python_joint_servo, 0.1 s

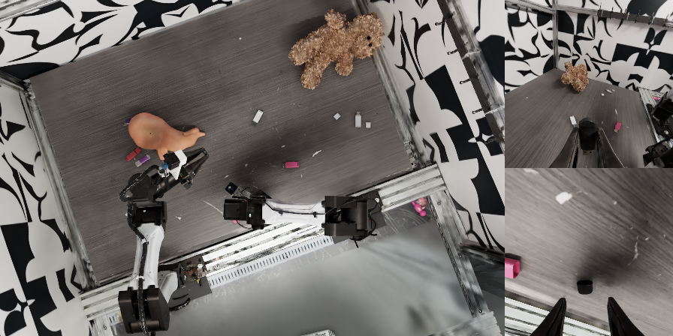R joints 68 103 66 -54 0 36, 111 -21 31, -1 -1 -100, 54 -84 1, 41. L joints -14 79 42 30 59 -2, 308 70 252, 26 -96 -9, -95 -27 16, 17. Camera 172 -28 1389, 5 -1 -100, -34 -94 0
right.servo_j([1.192, 1.793, 1.146, -0.934, 0.007, 0.634])
right.gripper.move(0.041)
left.servo_j([-0.249, 1.384, 0.739, 0.532, 1.031, -0.039])
left.gripper.move(0.017)

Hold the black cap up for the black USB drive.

right.servo_j([1.192, 1.812, 1.128, -0.889, 0.007, 0.600])
left.gripper.move(0.010)
